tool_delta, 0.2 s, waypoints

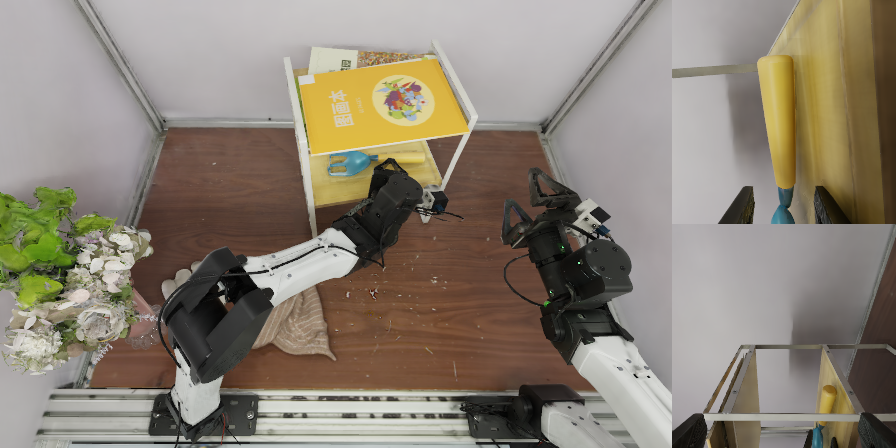R 337 510 344, -12 1 99, 3 100 0, 92. L 115 580 439, 17 30 94, -9 95 -29, 37. Camera 769, 1 88 47, 100 -1 0

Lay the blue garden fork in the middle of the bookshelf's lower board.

R500489496505501501499 L507493456500499500501
